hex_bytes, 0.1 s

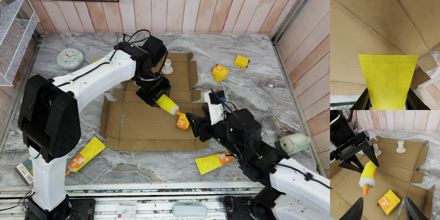R 118 563 280, -52 41 75, 85 18 50, 60. L 9 616 353, 39 92 -3, 68 -27 69, 47. Camera 702, 3 89 45, 100 -3 0

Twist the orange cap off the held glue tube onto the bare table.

8117CD83C8198008075AB8008028067E27EC7E19AB
